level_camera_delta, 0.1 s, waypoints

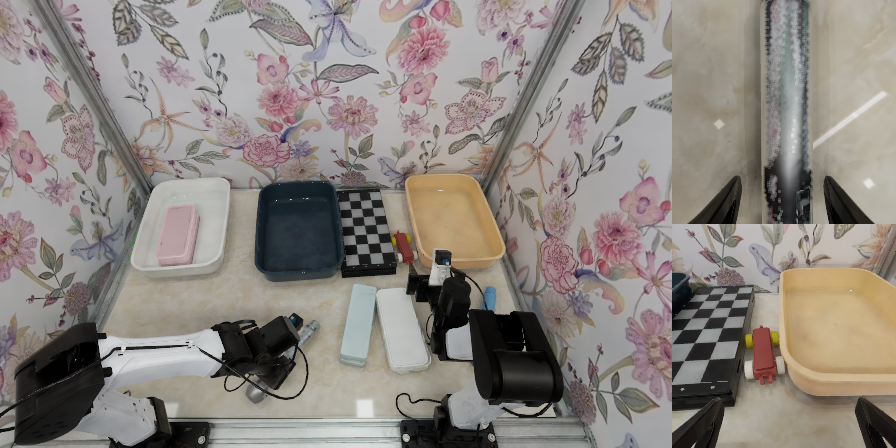R 252 789 512, 0 28 96, 100 -1 1, 94. L -131 856 290, 18 95 25, 80 1 -61, 59. Camera 888, 1 77 64, 100 -1 0

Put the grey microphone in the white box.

R500500500 L506511503501498498499
